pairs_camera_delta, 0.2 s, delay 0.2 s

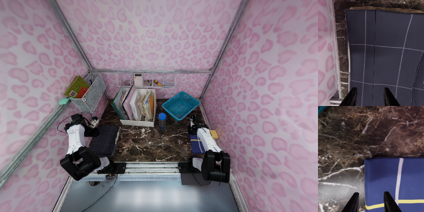R 290 219 856, 12 33 94, 99 -2 -12, 35. L -500 222 774, -7 45 89, 100 4 6, 37. Camera 884, -1 -64 -76

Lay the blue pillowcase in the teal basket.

R: position x=+0 y=+17 z=+27 rotation rx=+0.0 ry=-0.1 rz=-0.1 grip=+1 | L: rotation rx=+0.1 ry=+0.1 rz=+0.0 grip=+1
